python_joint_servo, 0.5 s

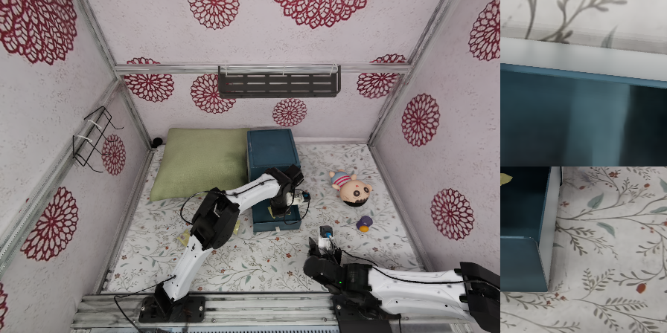R joints 70 54 12 -11 54 48, 193 -172 89, 88 5 -46, 6 -100 1, 35. L joints -47 134 113 -60 1 34, 332 -61 54, 10 -14 -98, -99 -14 -8, 38. Camera -128 58 885, 64 0 -77, -1 -100 -1
right.servo_j([1.221, 0.951, 0.210, -0.200, 0.940, 0.839])
right.gripper.move(0.035)
left.servo_j([-0.828, 2.338, 1.968, -1.039, 0.022, 0.597])
left.gripper.move(0.038)

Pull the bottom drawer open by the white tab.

right.gripper.move(0.036)
left.servo_j([-0.836, 2.476, 2.171, -1.187, 0.091, 0.667])
left.gripper.move(0.051)
